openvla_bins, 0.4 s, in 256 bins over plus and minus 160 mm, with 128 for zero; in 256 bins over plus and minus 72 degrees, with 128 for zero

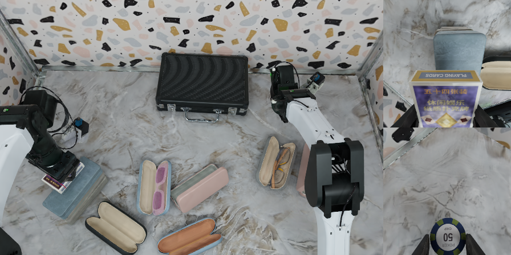R 340 -62 1032, 54 0 84, 63 66 -40, 38. L -323 108 831, 0 50 87, 85 46 -26, 58. Camera 933, 0 -50 -87

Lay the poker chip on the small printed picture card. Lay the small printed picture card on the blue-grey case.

128 128 128 128 128 128 0 131 142 140 125 128 129 48
